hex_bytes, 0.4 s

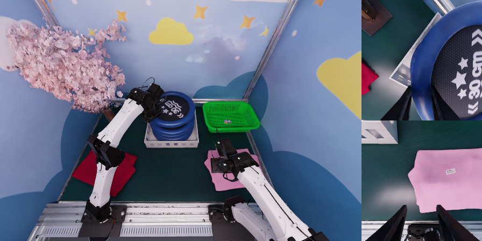R 206 672 243, 1 96 29, 100 -1 0, 59. L -154 578 492, -5 92 38, 77 -20 60, 37. Camera 795, 1 77 63, 100 -1 0

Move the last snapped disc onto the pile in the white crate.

80080080080080080056677E7F7847818805806CC8
